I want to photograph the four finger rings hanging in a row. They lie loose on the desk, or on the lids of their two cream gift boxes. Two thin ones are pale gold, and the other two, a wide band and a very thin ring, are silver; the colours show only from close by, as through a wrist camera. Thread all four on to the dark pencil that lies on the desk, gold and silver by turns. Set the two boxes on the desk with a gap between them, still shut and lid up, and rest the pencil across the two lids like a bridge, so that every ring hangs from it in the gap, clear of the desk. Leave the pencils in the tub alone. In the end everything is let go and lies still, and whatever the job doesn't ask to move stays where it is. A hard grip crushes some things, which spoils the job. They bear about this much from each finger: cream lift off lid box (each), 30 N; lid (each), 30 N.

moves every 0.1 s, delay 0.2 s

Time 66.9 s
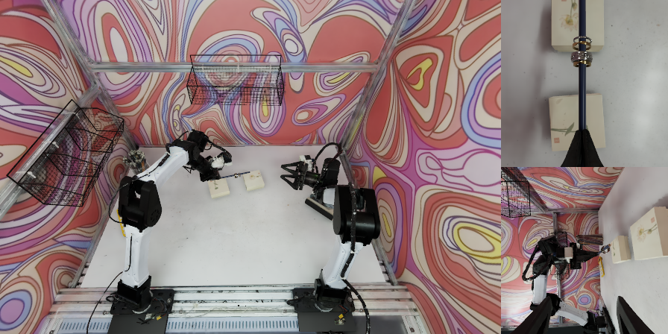C551 R532678386408508538507600496063 L466695391546588512524500403005

R504491496 L496519501498499501496
R503491495 L496518500497499501496
R503491496 L496518499497499501496
R503491496 L496518499497499501496
R503491496 L497516499
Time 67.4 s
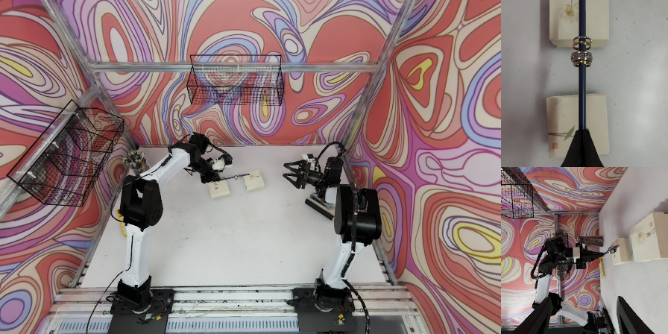C551 R534677387408508539507600496063 L466699391545589511525499403005

R502492497 L497513500
R501493498 L497511501
R500497499 L497511501
L497511500
L497510500
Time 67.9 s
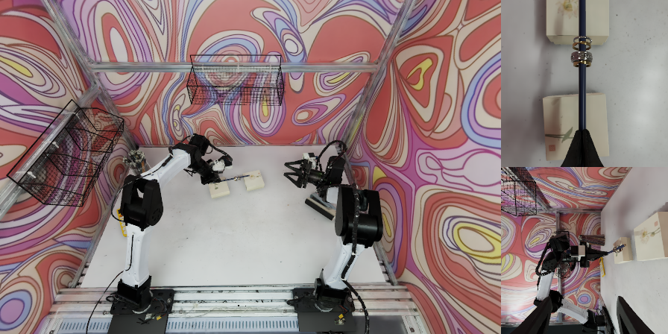C551 R534674386408507538507600499063 L466701391545589510525498403005

L498506500
L499502501
hold
hold
hold
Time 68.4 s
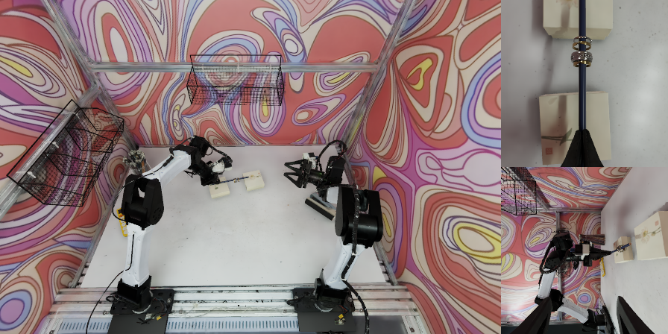C551 R534674386408507538507600499063 L465704391544589509526497403005

L500504500
L500508500
L499511500
L499511500
L500510501
L500510501
L501510501
L501509501
